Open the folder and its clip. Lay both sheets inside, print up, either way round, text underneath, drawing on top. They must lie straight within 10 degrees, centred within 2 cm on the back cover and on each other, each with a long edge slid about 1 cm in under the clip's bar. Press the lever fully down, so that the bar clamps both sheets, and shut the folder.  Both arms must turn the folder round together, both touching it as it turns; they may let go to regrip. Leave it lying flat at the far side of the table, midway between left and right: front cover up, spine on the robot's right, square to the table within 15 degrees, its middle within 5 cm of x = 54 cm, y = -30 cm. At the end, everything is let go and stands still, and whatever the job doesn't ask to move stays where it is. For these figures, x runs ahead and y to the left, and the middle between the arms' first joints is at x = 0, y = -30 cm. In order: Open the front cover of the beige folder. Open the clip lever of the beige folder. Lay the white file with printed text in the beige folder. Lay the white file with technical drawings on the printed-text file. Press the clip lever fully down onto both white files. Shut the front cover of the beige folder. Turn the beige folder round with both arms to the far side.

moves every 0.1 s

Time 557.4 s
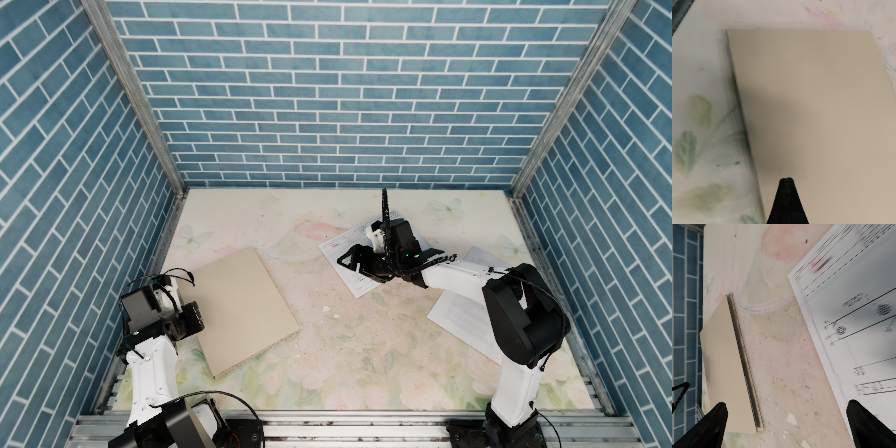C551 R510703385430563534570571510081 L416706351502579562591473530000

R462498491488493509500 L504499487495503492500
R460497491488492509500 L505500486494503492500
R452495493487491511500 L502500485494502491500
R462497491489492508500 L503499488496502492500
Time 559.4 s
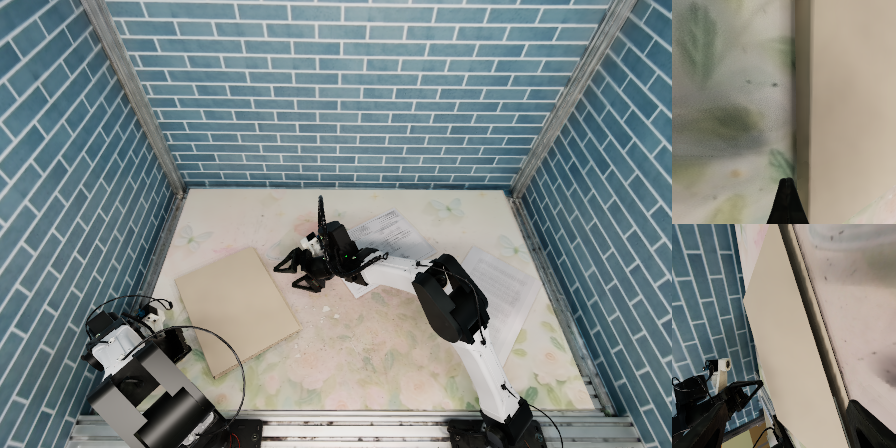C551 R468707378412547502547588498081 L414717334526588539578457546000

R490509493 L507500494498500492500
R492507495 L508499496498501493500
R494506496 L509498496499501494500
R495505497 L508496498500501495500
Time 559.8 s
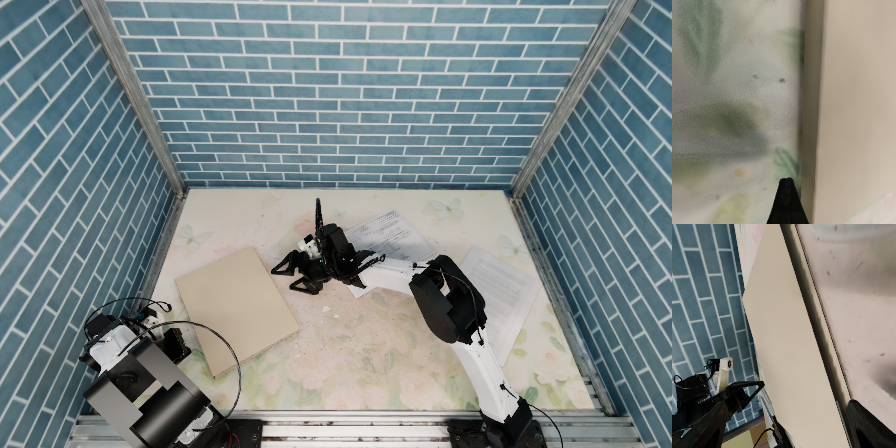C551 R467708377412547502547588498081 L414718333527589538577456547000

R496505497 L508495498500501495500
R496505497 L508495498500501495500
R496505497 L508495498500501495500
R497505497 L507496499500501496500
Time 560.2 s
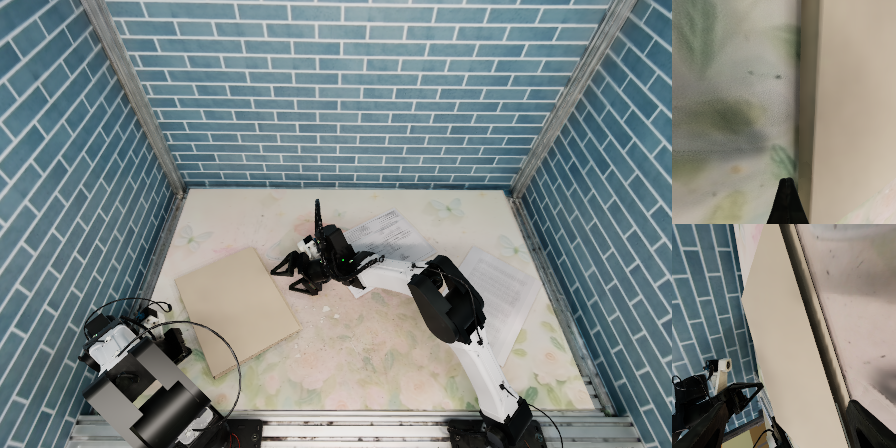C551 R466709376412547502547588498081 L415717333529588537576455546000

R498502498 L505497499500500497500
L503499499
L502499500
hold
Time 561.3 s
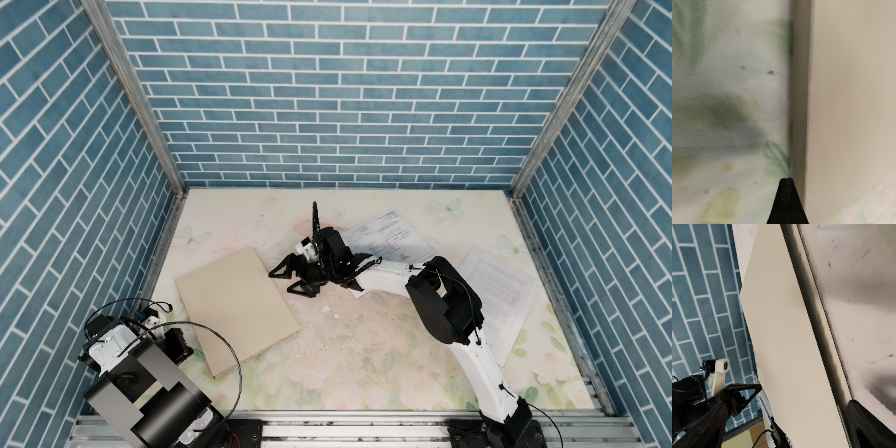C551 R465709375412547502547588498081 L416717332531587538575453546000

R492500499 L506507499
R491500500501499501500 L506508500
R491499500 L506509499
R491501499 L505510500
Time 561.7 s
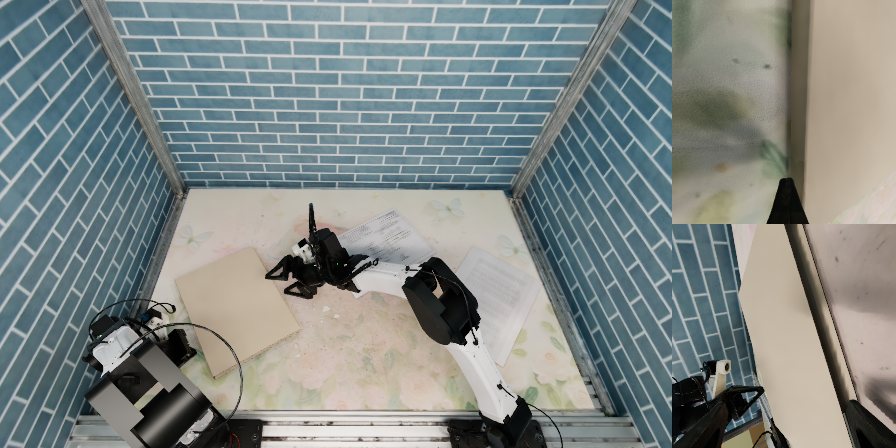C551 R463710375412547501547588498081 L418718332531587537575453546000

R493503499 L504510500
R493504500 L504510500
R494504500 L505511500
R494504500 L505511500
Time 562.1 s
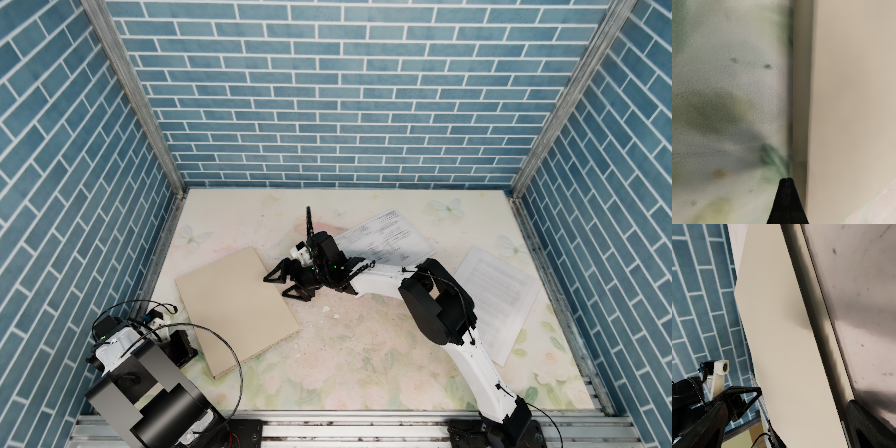C551 R461712374412547501547588498081 L418719333531587538575453546000

R494504500 L504512500
R495504500 L504511499
R495505500 L504510499
R495508499 L504508499
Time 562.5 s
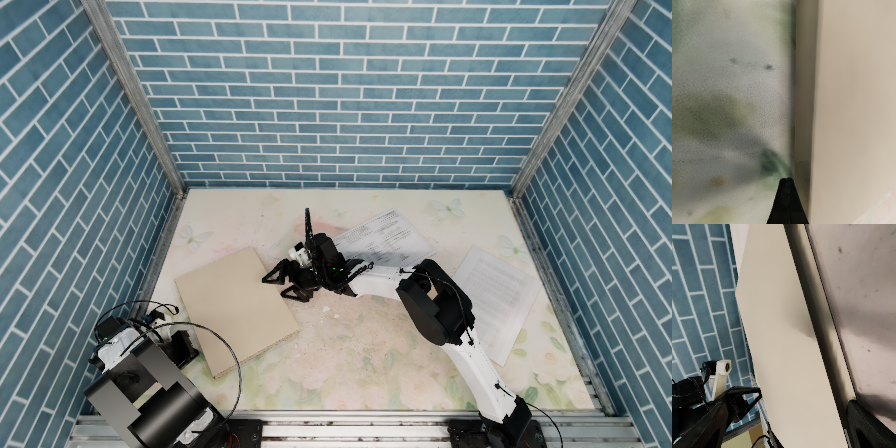C551 R460713374411546501546589500081 L418721333530587538575454546000

R495510498 L504507499
R500500500500500500500 L500500500500500500500
R500500500
hold
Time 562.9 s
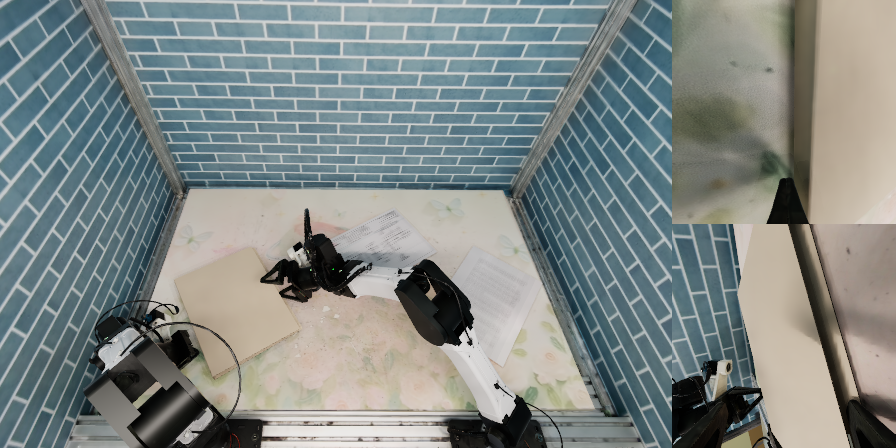C551 R459713374411545502545589500081 L418721333530587538576454546000

hold
R498500498 L501501501
R496500495 L503503500500499500500
R493498493498500498500 L504504500
R491496492498500498500 L506505499499499499500
R489492491 L505504499
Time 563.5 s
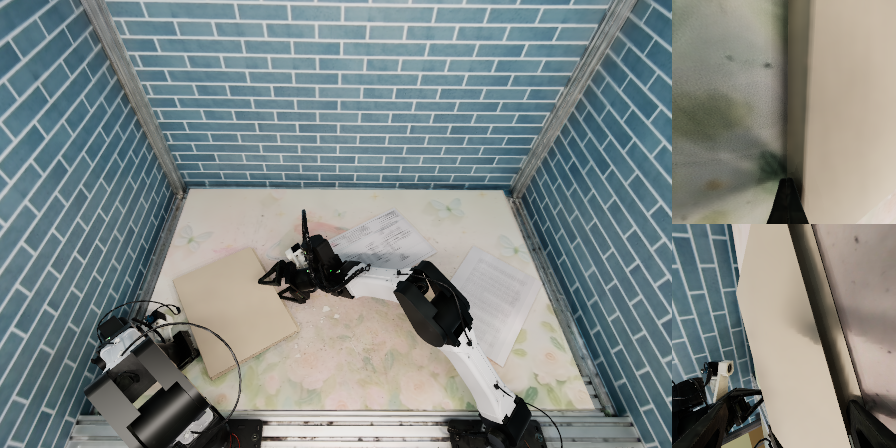C551 R458712373411546502546589499081 L419721333530587538575453547000

R489488491 L504504499
R486481488 L505503499
R483475484 L505503499
R480464481499497501500 L505502499
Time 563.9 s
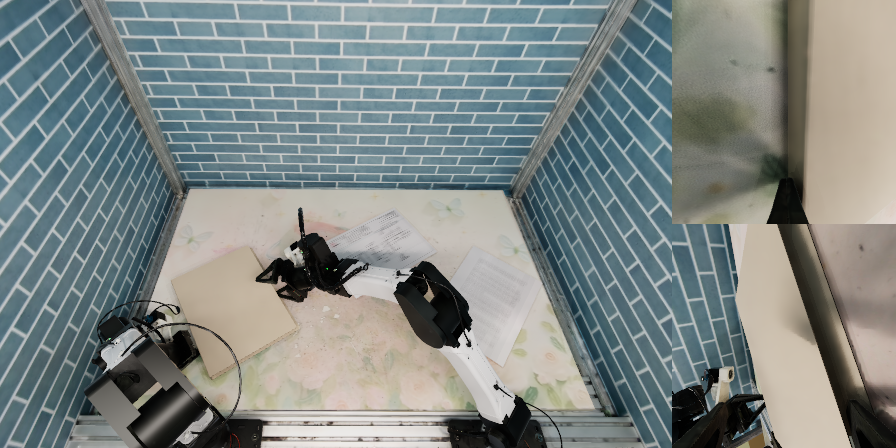C551 R457711374413549505549587498081 L418722333529588538575454547000

R477457477499496502500 L505502499
R474447472499495503500 L506502499
R472439466498494504500 L506501499
R474443463498493504500 L506500499
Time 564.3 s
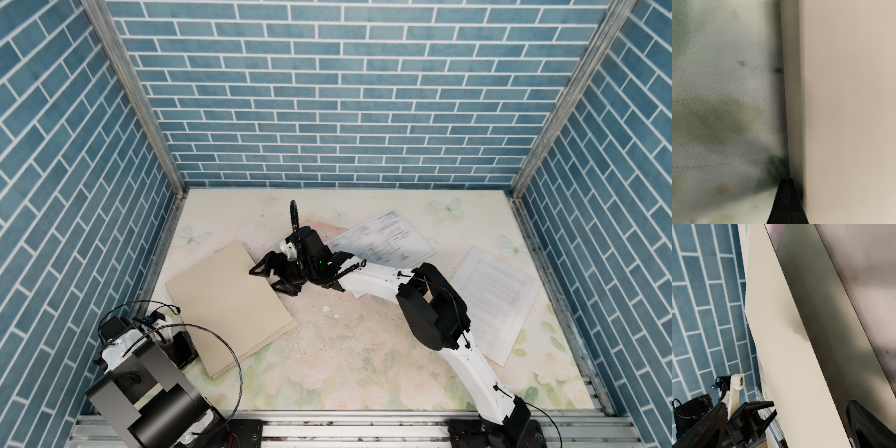C551 R453704376414551509551586497081 L418722333527589538576457548000

R474439455497493506500 L506499500500500496500
R473437448497493507500 L507499500501500496500
R475447450496492507500 L507499501501500496500
R476453450496491507500 L507498501502501496500
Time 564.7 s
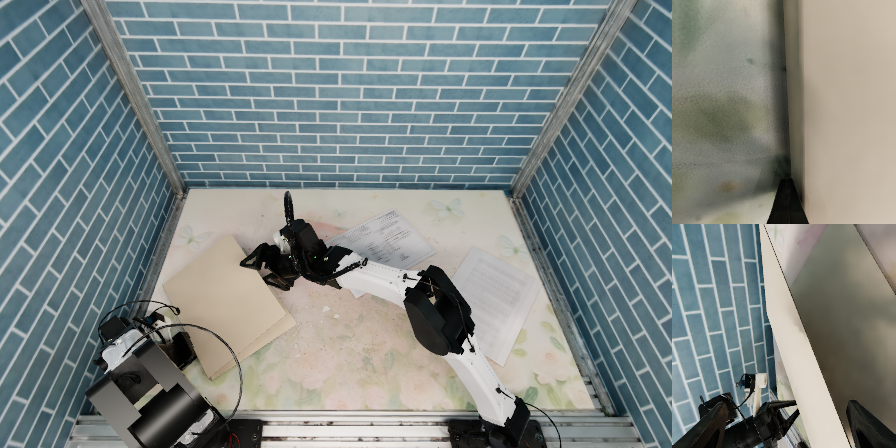C551 R450692374413548514548588498081 L417723332526589536576458550000

R475456444495491506500 L507498501502501495500
R473458438494492506500 L507498501502501495500
R476465441494492505500 L507497501503501495500
R478469441493490505500 L508497502503501495500
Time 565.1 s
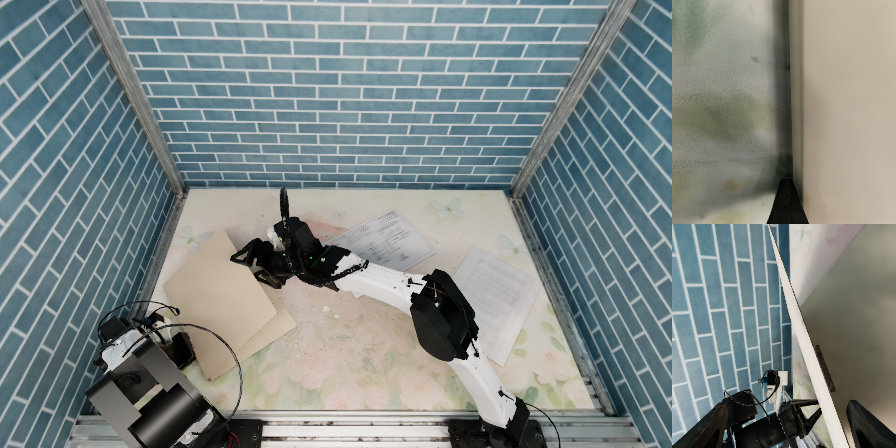C551 R446682371412543518544590499081 L417723332525590536576459550000

R474472435493490505500 L507497502503501495500
R471474430492491504500 L507497502503501495500
R475482435492491502500 L507497503503501495500
R478490437492490501500 L507497503503501495500
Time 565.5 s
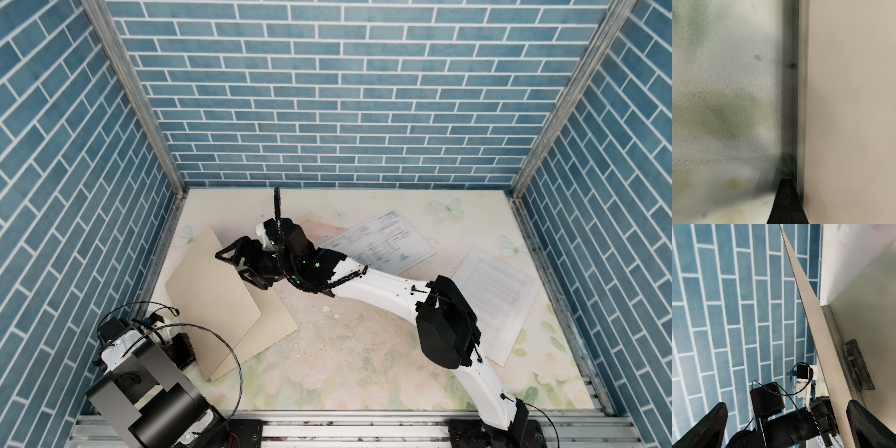C551 R440672362409536518537593500081 L417723332526589536576458549000

R477499435491491499500 L507496503503501495500
R481493453494497500500 L503498500502501497500
R487487474496502502500
R493486490498504502500 L498500498
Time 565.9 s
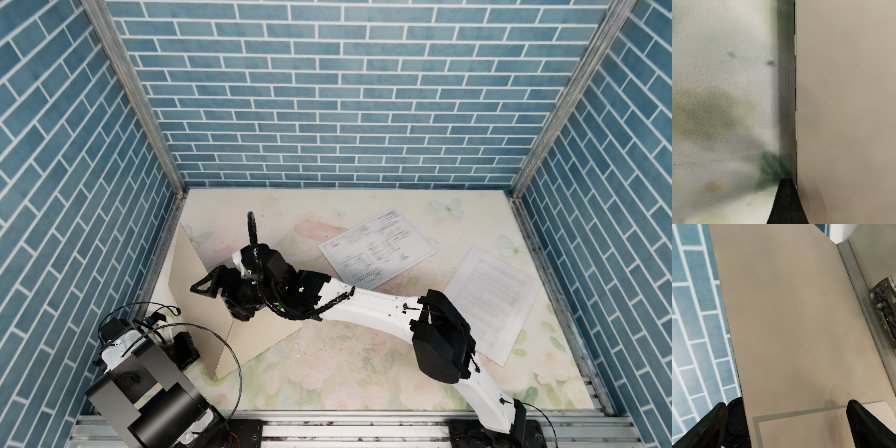C551 R432673345408537508537593496081 L419722333530587539574453547000

R493484493500504503500 L497501498
R492484494500504503500 L497501498
R491484492501504503500 L496501498
R491484491501503503500 L495501498
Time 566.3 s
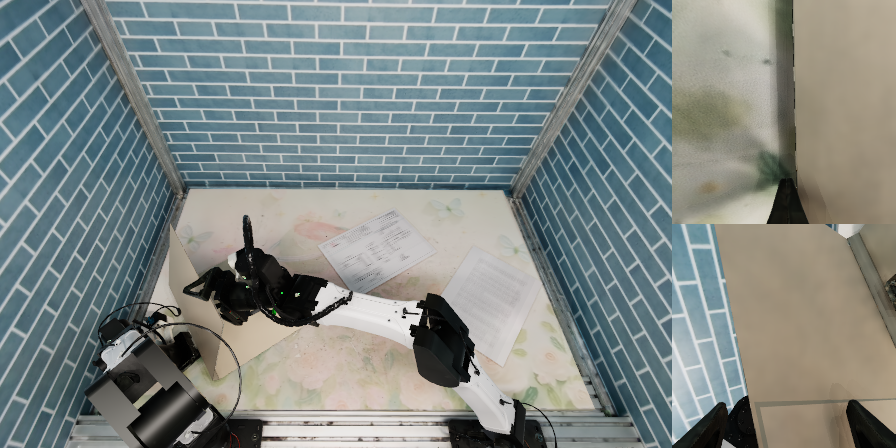C551 R430670342407536511535593495081 L420722333531587539574452547000

R492488493501502502500 L495501498
R494491495500502502500 L496501498
R494493497500503502500 L496500499
R494494496500503501500 L497500499
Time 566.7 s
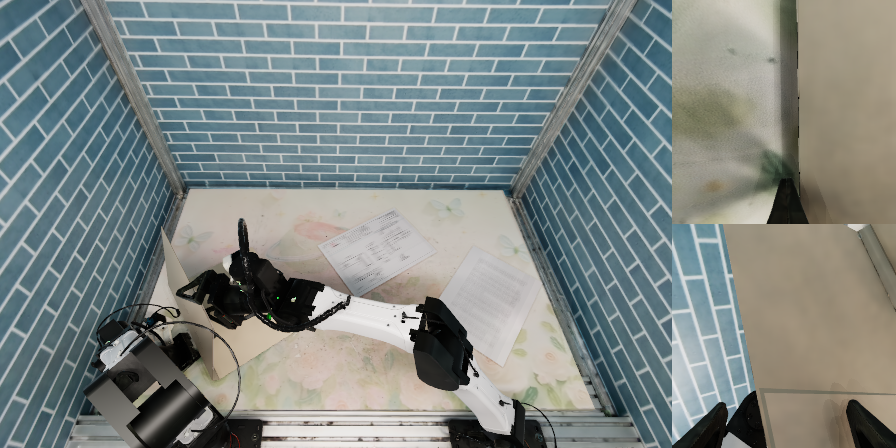C551 R428668340407534512534594495081 L419722332531587539574452547000

R494493496 L497500499
R495493497 L497500500
R498495500 L497500500
R499497502 L497500500
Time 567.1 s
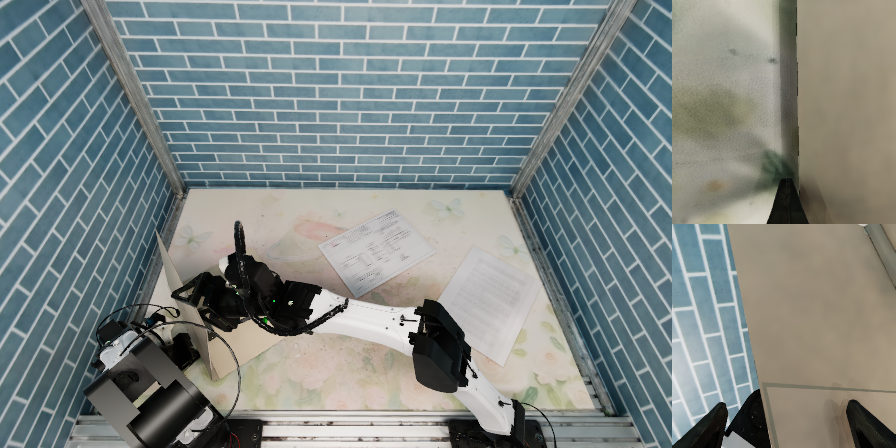C551 R427666338407533513533594495081 L419722332531587539575453547000

R499498502 L498500500
R499498502
R500498501
hold
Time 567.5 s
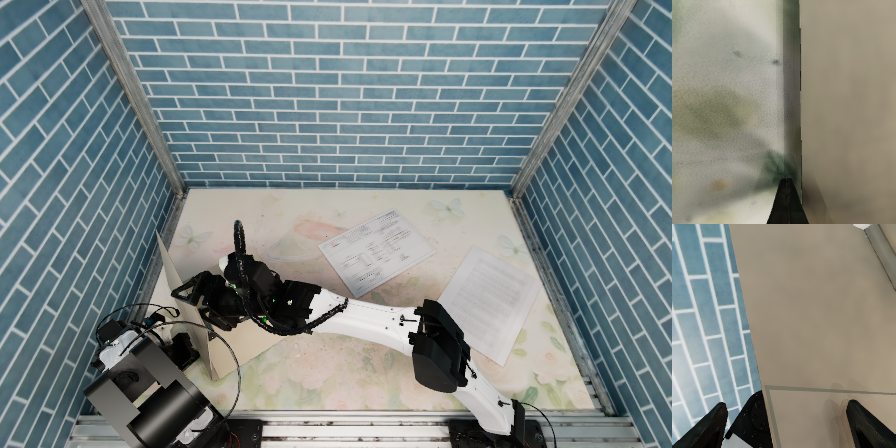C551 R427666339407533514533594495081 L418722332530587538575453547000

hold
hold
hold
L493478499500500500540
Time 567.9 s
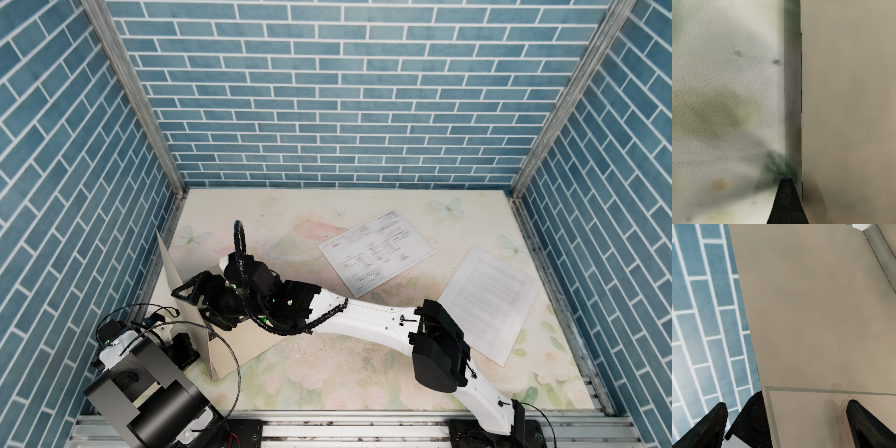C551 R427666339407534514533594495081 L418722332530587538575454547007

L486457498500499501540
L481441507500499505540
L486438513500500506519
L492443518498500506512
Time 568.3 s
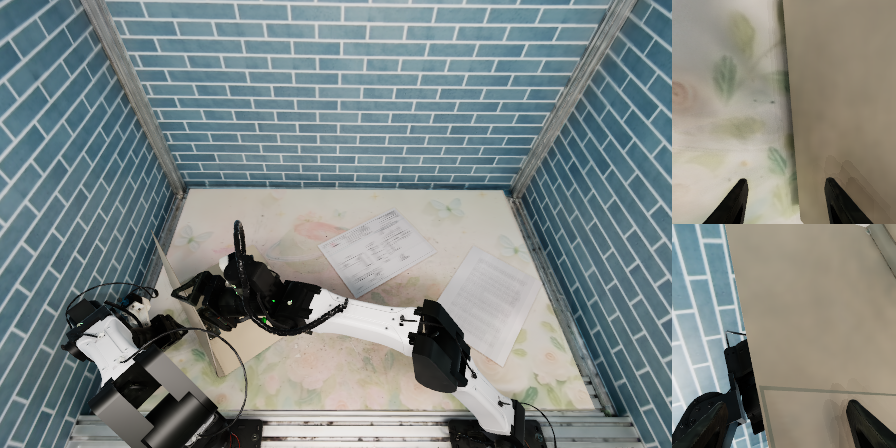C551 R427666339407534514533594495081 L409703337522588542578459546056

L494446522497498505500
L491446525496496506500
L487446527497495507500
L485448528496494508500
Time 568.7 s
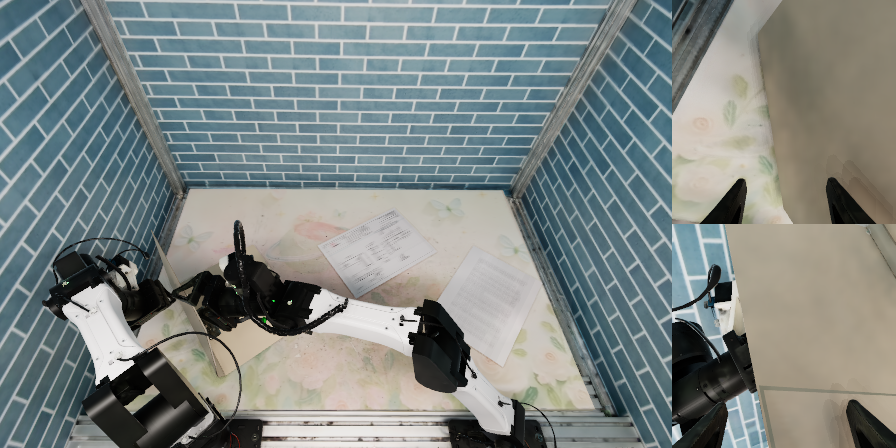C551 R427666339407534514533594495081 L405684348513590542582466546057

L485449527497494508500
L484449528497494509500
L483449527497494510500
L488458527497493512500
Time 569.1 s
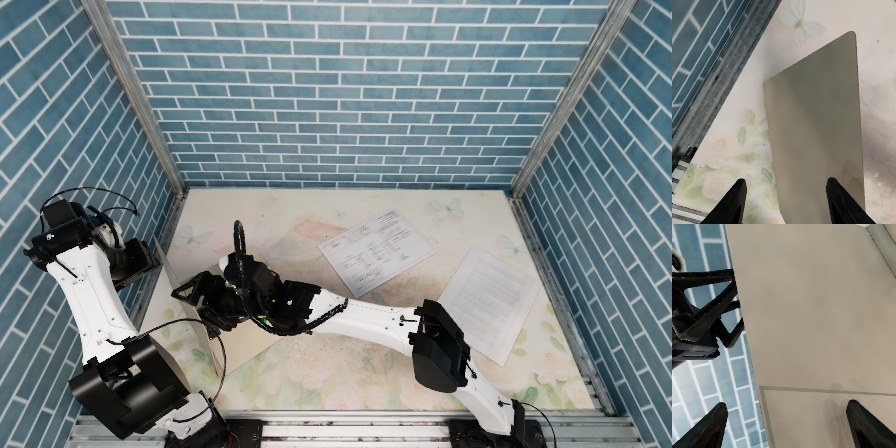C551 R427666339407534514533594495081 L399665360501590543584476548057

L493467526498493515500
L501482524498492518500
L503491525499491522500
L502497527501490524500
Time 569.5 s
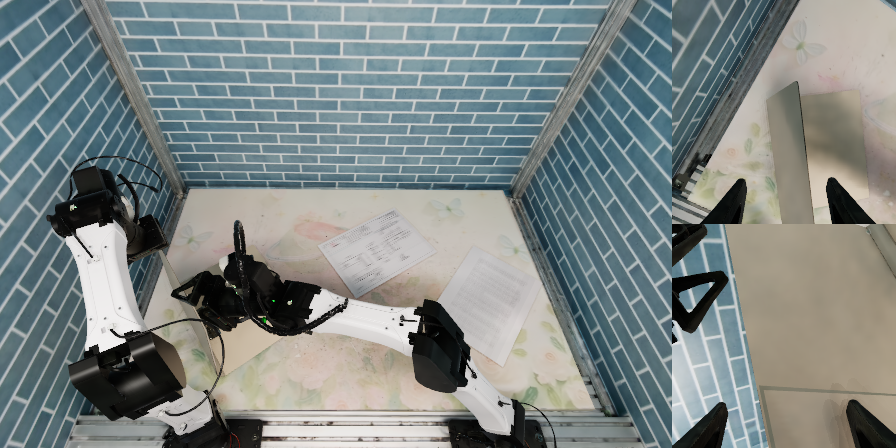C551 R427666339407534514533594495081 L403660368486591540587492549057

L498499529503489526500
L493509523504490523500
L490513518504491519500
L488512513505492514500
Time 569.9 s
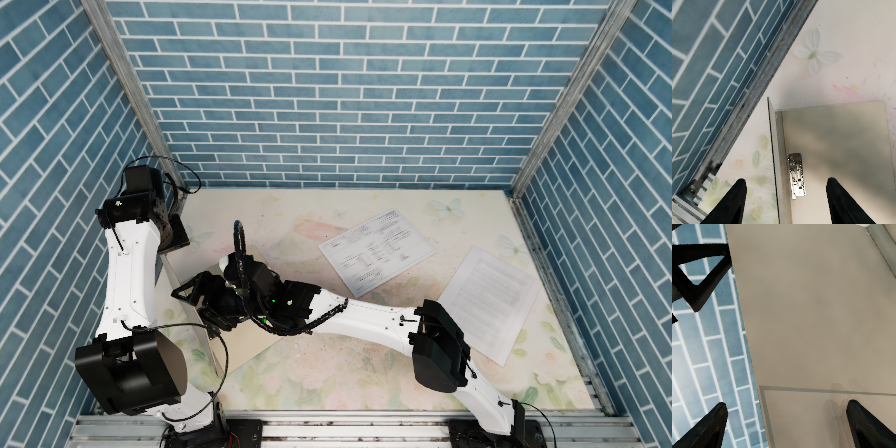C551 R427666339407534514533594495081 L405666373469588536585509552057

L489505511506493511500
L492502510507495509500
L494502508506496508500
L495502507506497506500
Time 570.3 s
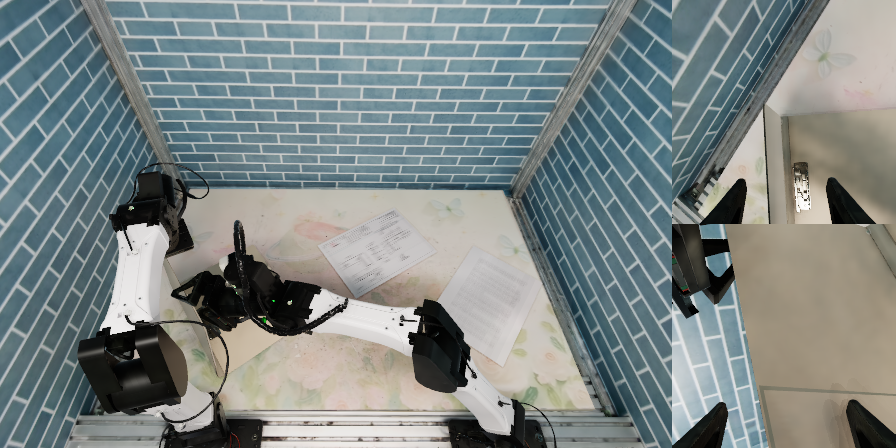C551 R427666339407534514533594495081 L404671374463586534583514554057

L496499507506497506500
L496499506506498505500
L497499506506498505500
L497500505506498505500
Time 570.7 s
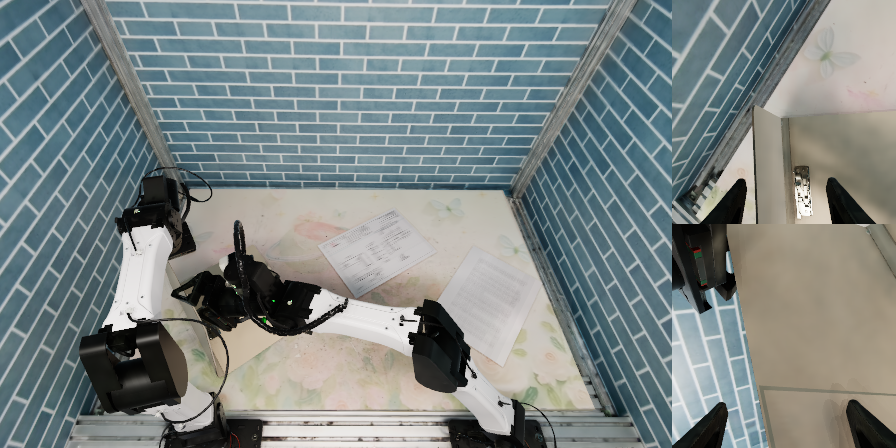C551 R427666339407534514533594495081 L404674375461586534583516554057

L497496505506498505500
L497493505506498504500
L497490504507498504500
L497490504506498504500
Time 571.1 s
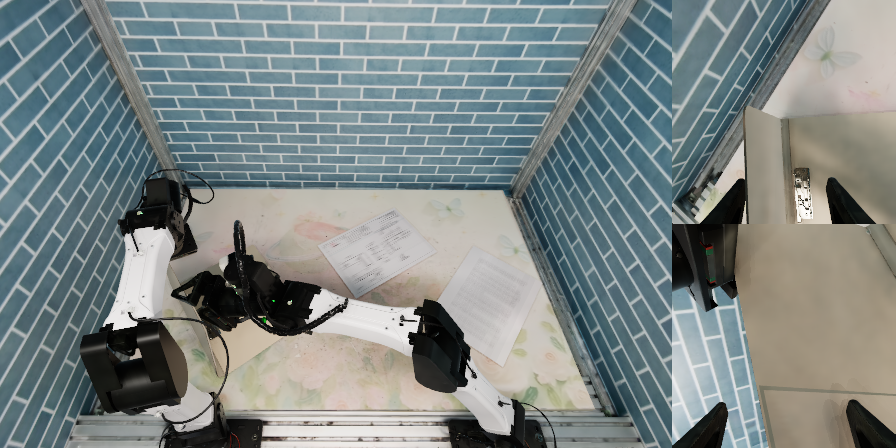C551 R427666339407534514533594495081 L404675375461586534583516554057

L497491503506498504500
L497491503506498504500
L498492503505498503500
L498494502504499502500
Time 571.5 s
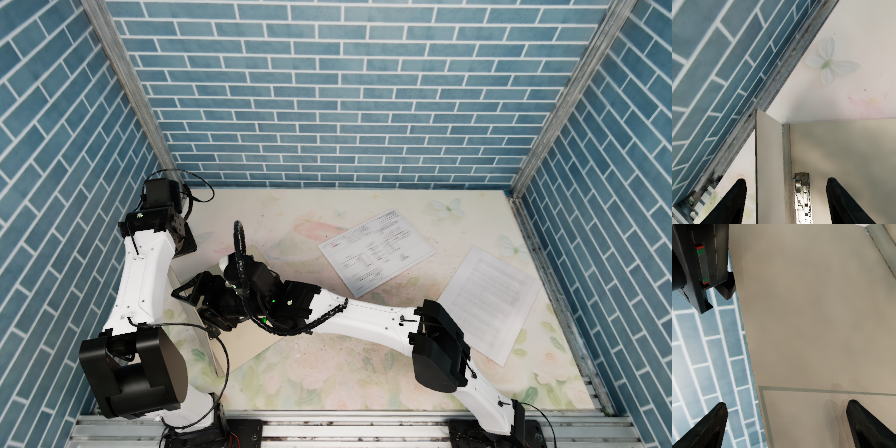C551 R427666339407534514533594495081 L404672376458583537581516556057

L499498502
hold
hold
hold
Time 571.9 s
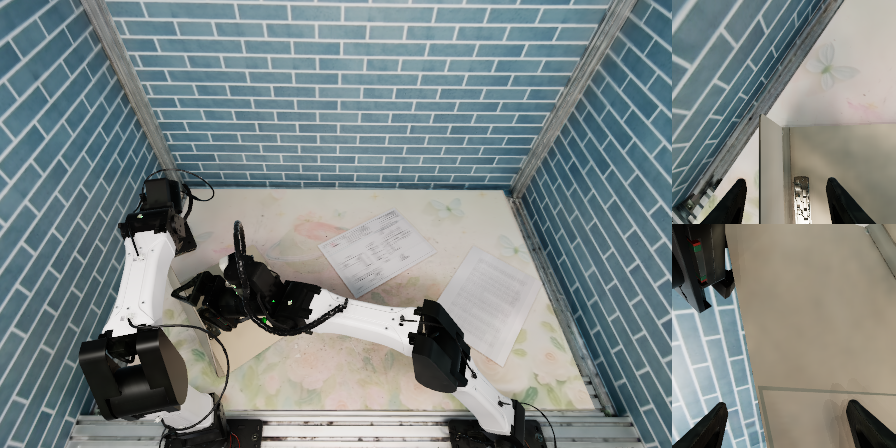C551 R427666339407534514533594495081 L403672376457582538581516556057

hold
hold
R500499501500500501460 L500501499499500500460
R500499500500500501460 L500501500499500500460
R500498500500500501461 L500500500499500500461
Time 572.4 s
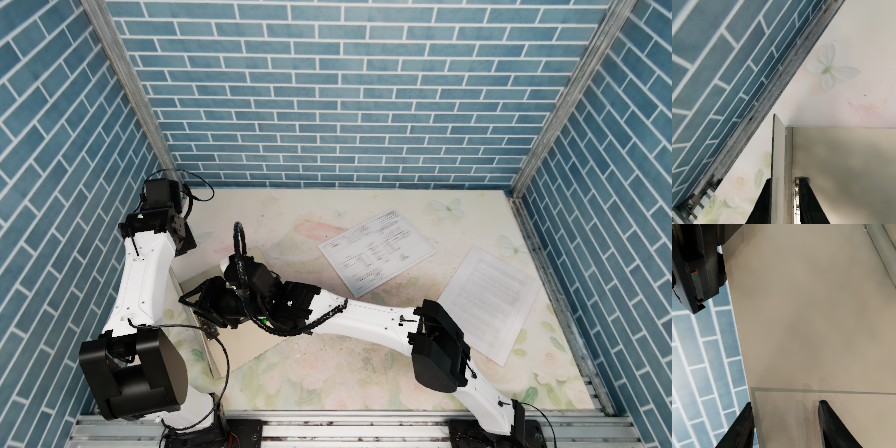C551 R427667339407534514534594495038 L403672376457582538581516556012

R499495501501500502481 L501501500499500499482
R500497501500500501489 L501501500499500499495
R500498501498501501493 L502500502502498497500
R500498501498501501494 L502500503503498496500
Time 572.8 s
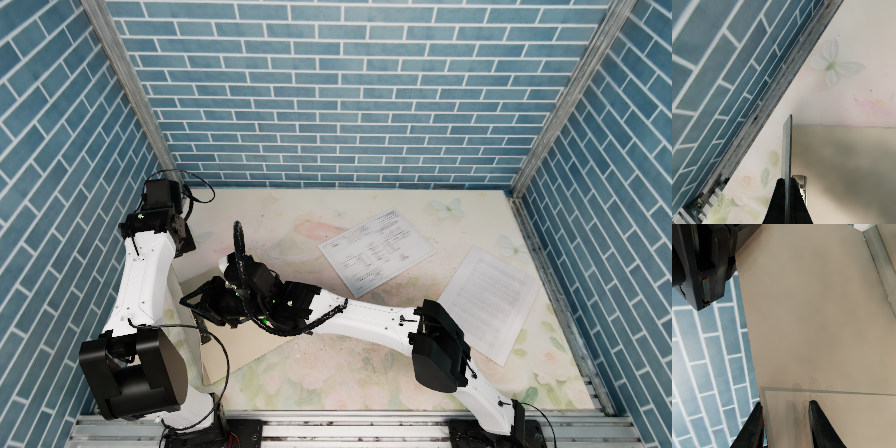C551 R427667338407534513534594497029 L403672375455582536582520554004

R500498501498501501494 L502500503503498497500
R500498501498501501505 L503500503503498497498
R500498501 L502500503503498497498
R504499504 L502500503502498497498
R509500508 L502500503502498497498
R520502516 L502499503503498497498
R529504522 L500498503503498498498
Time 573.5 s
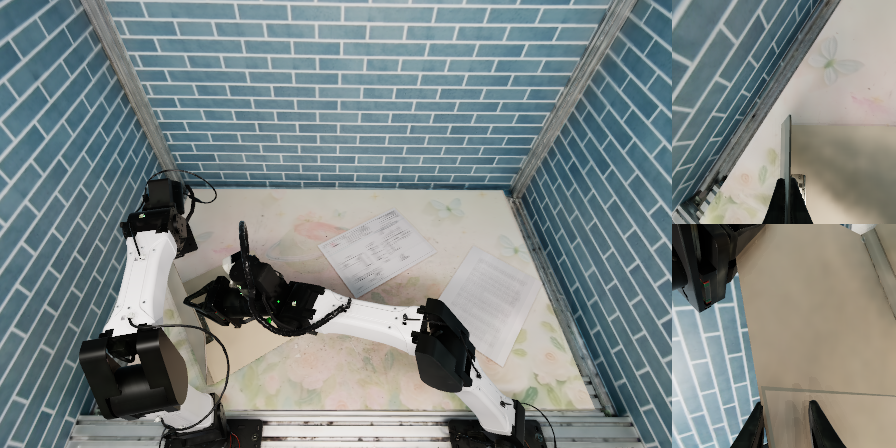C551 R429667339406532513532595498029 L404673375456583536581519555004

R526504520 L499498504503499499498
R530506525 L497498504
R536509531498503497500 L495499505
R544512538497503496500 L494499505
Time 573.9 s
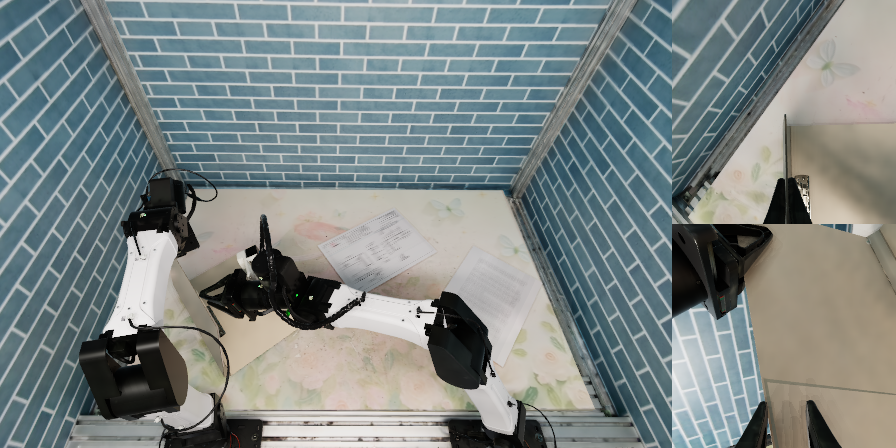C551 R438666344405529513529596494025 L405672375458583537579514560003

R535516532500502494500 L495500504499504502498
R529516523503499495500 L496502500496506504499
R528513515505497496500 L496502499495506505499
R529509511507495497500 L496502498495506505499
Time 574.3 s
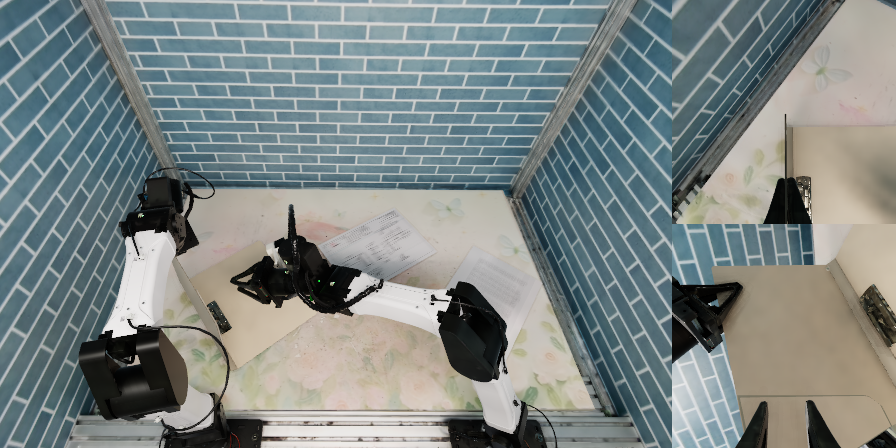C551 R449673353408535515533593487025 L405672377459582539579510560003

R530506511512495496500 L497502498496506505499
R531506514516497494500 L497502497496506504499
R525513502520497489500 L499501496497506502499
R519518492523497485500 L501501494498506500499
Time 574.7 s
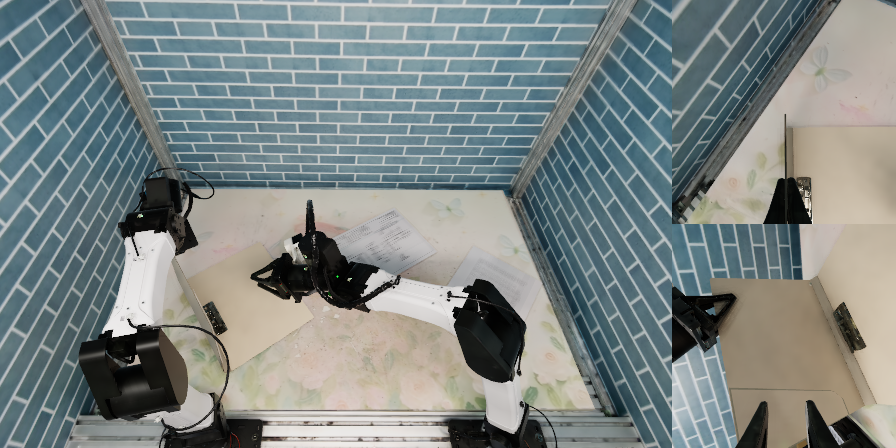C551 R458674357409538519537593494025 L404672377460582540581512557003

R515524486526498481500 L504501493500507497499
R514530482527499478500 L507501491501507495499
R515534482527500476500 L511501491503509492499
R517535485527501475500 L514502492503510491499
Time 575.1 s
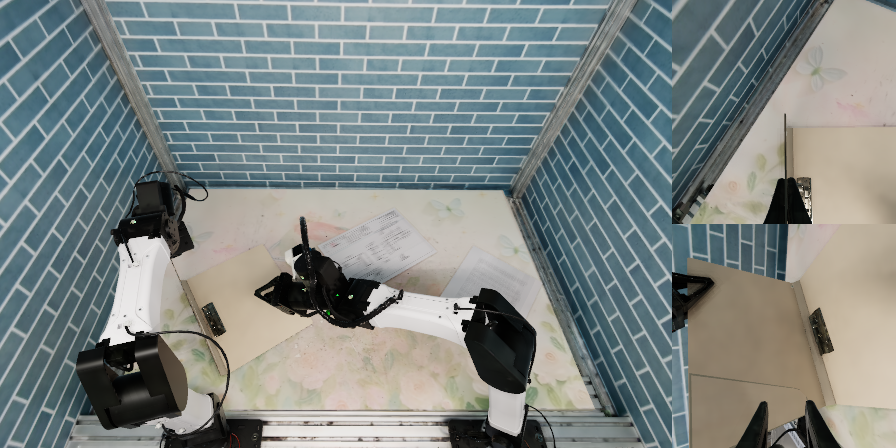C551 R461680350416547527551585510025 L404671376464582544584508553003

R518534488527502474500 L517502493504511489499
R519533489527503474500 L518503494504512488499
R520532489527503474500 L519504495504512487499
R521532490527503473500 L520505496504513486499
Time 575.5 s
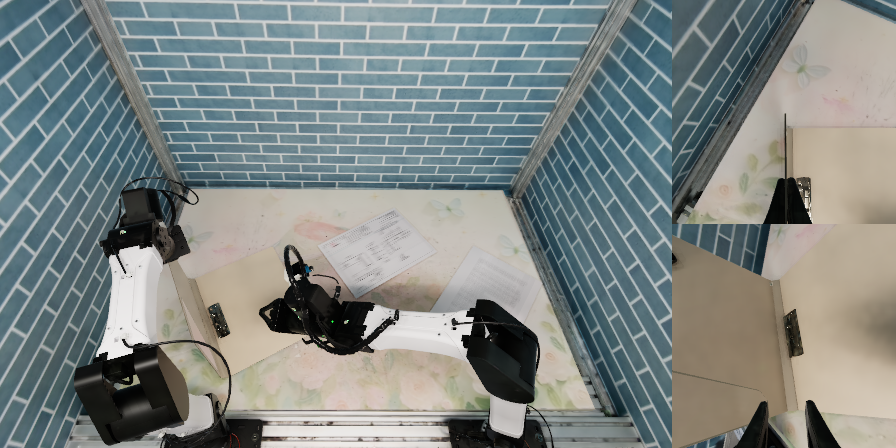C551 R463688343427555540566571524025 L405671375474582551588499547003

R519531492527503473500 L522507497504513485499
R517531493526503474500 L524508497504513485499
R510534496522502477500 L525510498503513484499
R503541499518501478500 L526511499503514484499
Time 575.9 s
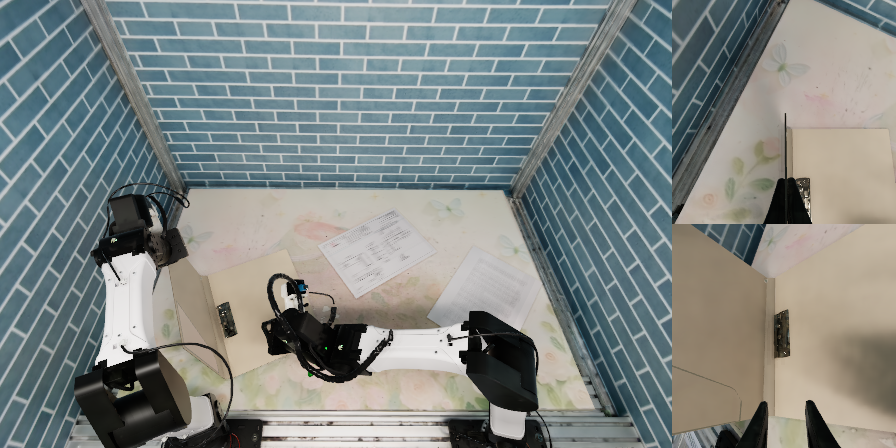C551 R465692338436556553576556533025 L407672375487581557592488538003

R494547504514501480500 L525512500502513484499
R488546506510500483500 L524513499501512485499
R484536505509499488500 L523513498500511487499
R489521504508498491500 L519512497499509489499
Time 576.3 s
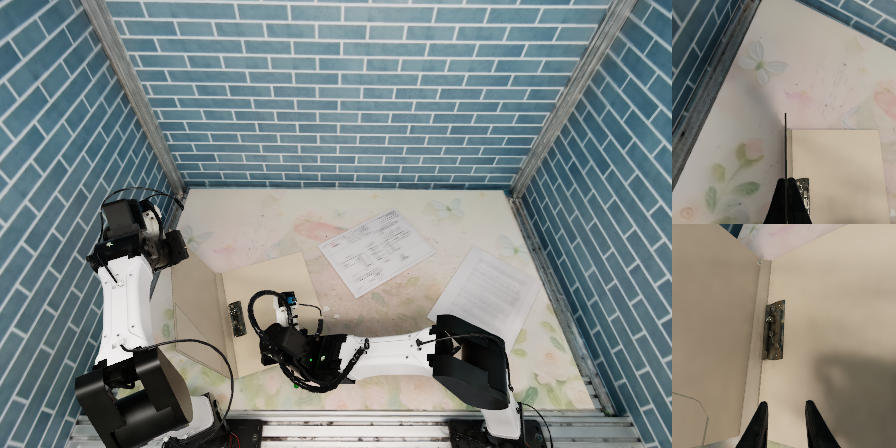C551 R462703338443559557582547533025 L411673376500579561593477530003

R490518504507498492500 L517512497498507491499
R490518504506497492500 L515511497498506491499
R489521504506497492500 L515512497498506492499
R491524502506497491500 L514512497497506492499
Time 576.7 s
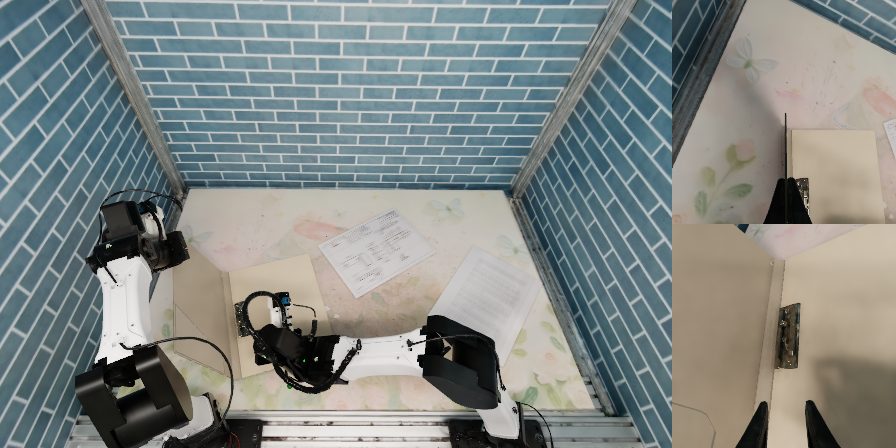C551 R458704339442558558581548533025 L412674376505578562593473526003

R493524501506497490500 L513512496497505493499
R493522501506497491500 L512511496497505493499
R493521502505497491500 L512511496497505493499
R493522502505497491500 L512512496497505494499
